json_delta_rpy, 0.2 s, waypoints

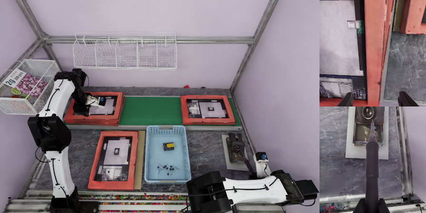R 107 -467 137, 54 -13 -83, -5 -99 12, 13. L 443 322 154, 8 1 -100, -100 -2 -8, 57. Camera -108 -61 873, 63 0 -78, 0 -100 1

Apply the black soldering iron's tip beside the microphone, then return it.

{"right": {"position": {"x": 14.0, "y": 8.1, "z": -4.0}, "rotation": {"roll": 0.7, "pitch": -2.3, "yaw": 0.9}, "grip": 0.00}, "left": {"position": {"x": -0.4, "y": -0.4, "z": 0.2}, "rotation": {"roll": 0.0, "pitch": 0.4, "yaw": -0.3}, "grip": 0.61}}
